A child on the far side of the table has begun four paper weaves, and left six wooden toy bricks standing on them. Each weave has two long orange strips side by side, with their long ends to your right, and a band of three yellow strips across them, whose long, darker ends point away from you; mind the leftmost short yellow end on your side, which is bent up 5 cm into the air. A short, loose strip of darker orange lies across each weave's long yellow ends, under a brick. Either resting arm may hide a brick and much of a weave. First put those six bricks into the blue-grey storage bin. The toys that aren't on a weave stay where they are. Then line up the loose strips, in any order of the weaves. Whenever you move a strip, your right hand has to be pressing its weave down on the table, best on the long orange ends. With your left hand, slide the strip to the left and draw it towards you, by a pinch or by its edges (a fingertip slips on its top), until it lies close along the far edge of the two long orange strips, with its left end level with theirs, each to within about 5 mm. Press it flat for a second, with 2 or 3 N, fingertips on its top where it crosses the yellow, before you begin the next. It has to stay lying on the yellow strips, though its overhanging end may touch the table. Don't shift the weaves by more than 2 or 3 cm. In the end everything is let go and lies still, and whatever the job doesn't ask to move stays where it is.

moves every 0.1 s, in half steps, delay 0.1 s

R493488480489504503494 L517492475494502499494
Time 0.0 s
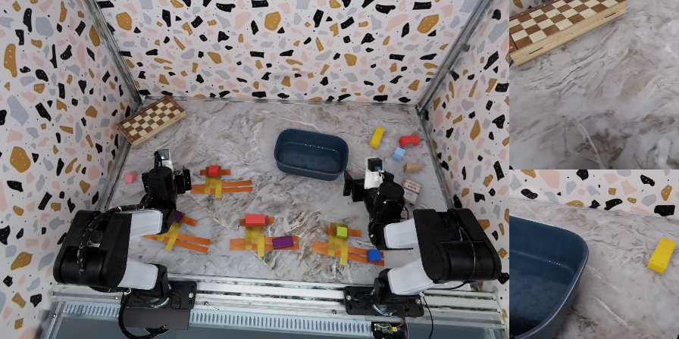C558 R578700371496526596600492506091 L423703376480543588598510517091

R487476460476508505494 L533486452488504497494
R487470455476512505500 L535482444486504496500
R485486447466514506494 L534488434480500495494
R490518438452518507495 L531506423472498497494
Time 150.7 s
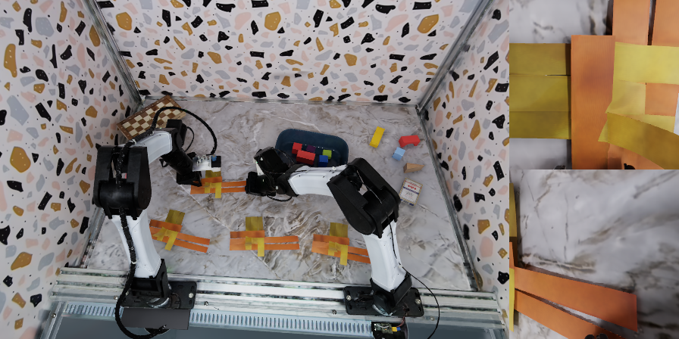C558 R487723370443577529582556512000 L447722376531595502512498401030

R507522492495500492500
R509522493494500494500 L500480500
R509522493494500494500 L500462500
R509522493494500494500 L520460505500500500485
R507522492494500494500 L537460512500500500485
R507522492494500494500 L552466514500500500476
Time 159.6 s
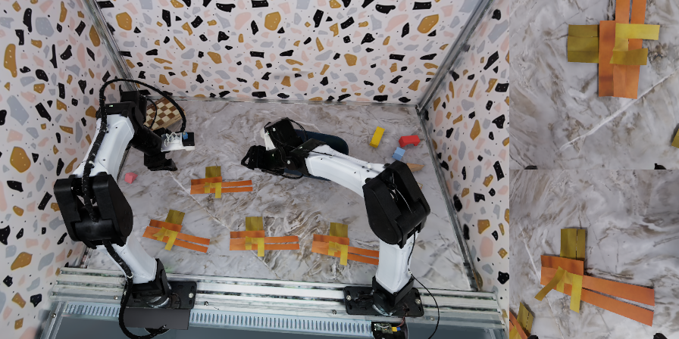C558 R492696375439572534579560514064 L435685373534592518513514402063

R500422507516496509500
R500422507514496511500
R500422507514496511500
R498428508514496508500
R497448505510498506500
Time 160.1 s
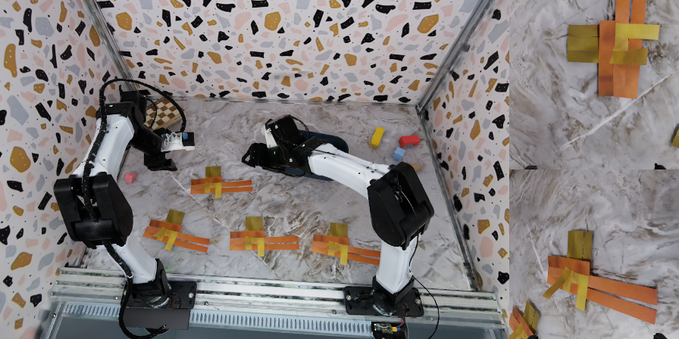C558 R492689376436568536576562517064 L435685373534592518513514402063

R497482501
R500510496
R502518497
R502518497
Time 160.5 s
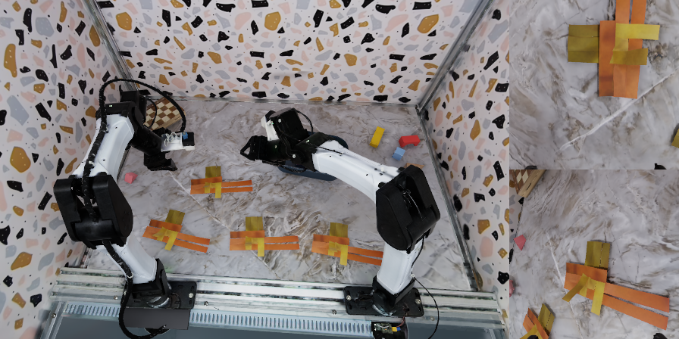C558 R492684377435566538575563520064 L435685373534592518513515402063

R501516498
R501516498
R501516498
R499516497
R501514498
R501514498
R500510500
R498510499
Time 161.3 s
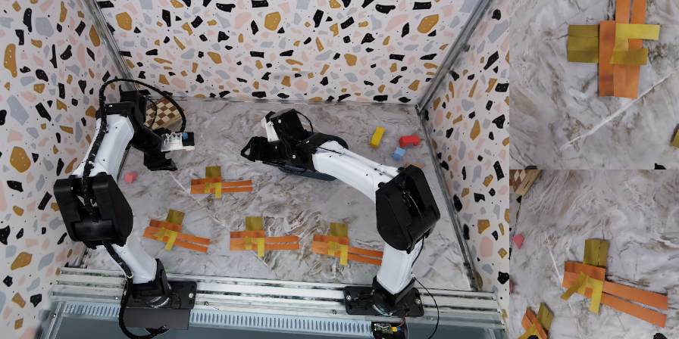C558 R492685376435566537575563519064 L435685373534592518513515402063

R497506501
R499504502
hold
hold
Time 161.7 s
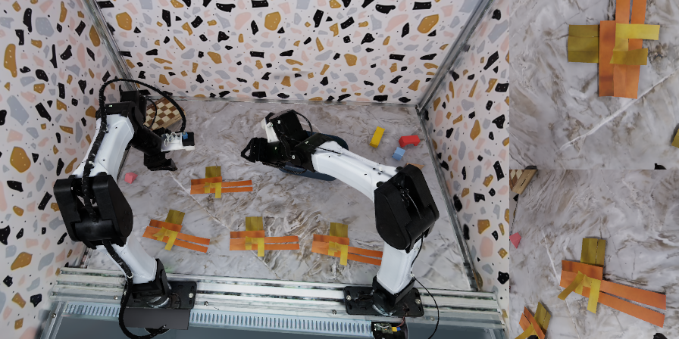C558 R492686376436567537576562519064 L435685373534592518513515402063

hold
hold
hold
hold
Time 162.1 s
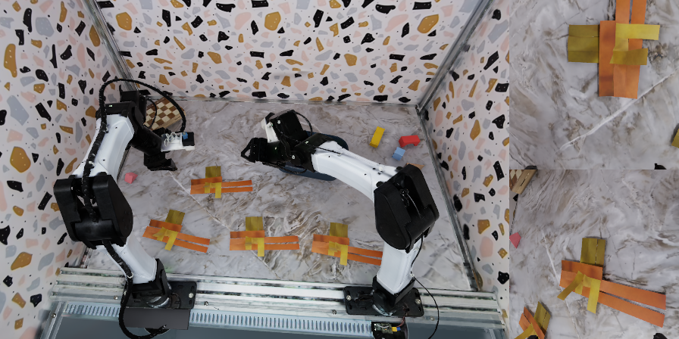C558 R492686376436567537576562519064 L435685373534592518513515402063

hold
hold
hold
hold
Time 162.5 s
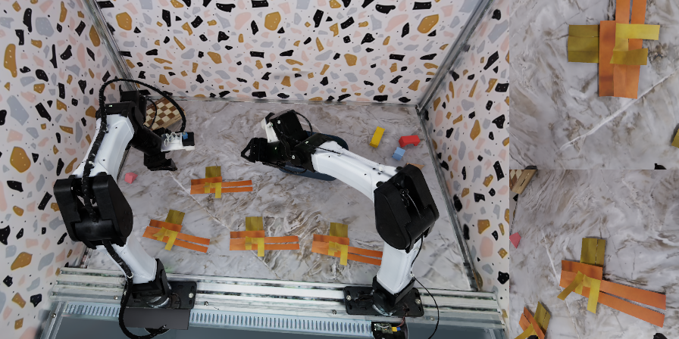C558 R492686376436567537576562519064 L435685373534592518513515402063

hold
hold
hold
hold
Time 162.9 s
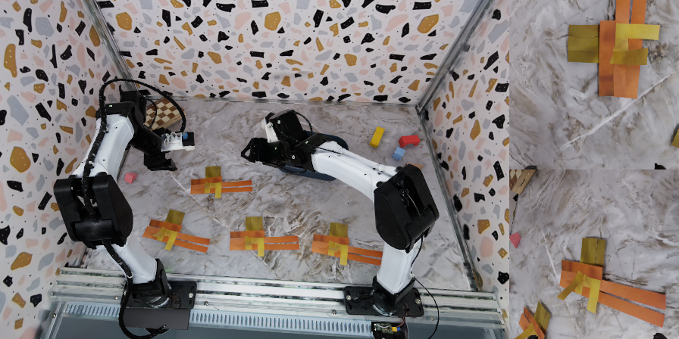C558 R492686376436567537576562519064 L435685373534592518513515402063

done
